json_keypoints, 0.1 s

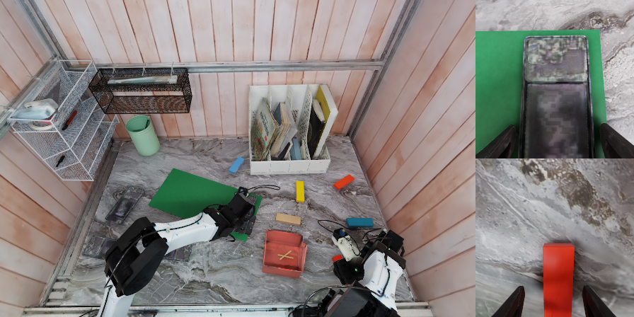R 129 -397 28, 23 7 -97, 24 -97 -1, 56. L 347 -77 20, 51 -25 -82, -45 -89 -1, 85. Camera -77 -55 889, 63 -4 -78, -9 -100 -2
{"right": {"points": [101.1, -405.8, 144.5, 120.2, -360.4, 28.7, 138.1, -434.4, 27.7]}, "left": {"points": [285.5, -47.8, 118.7, 323.2, -124.2, 19.3, 370.2, -30.8, 20.4]}}

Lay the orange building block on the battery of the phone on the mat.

{"right": {"points": [100.8, -406.3, 136.0, 120.1, -362.3, 19.7, 137.7, -436.0, 19.4]}, "left": {"points": [285.5, -47.8, 118.7, 323.3, -124.0, 19.3, 370.1, -30.9, 20.4]}}
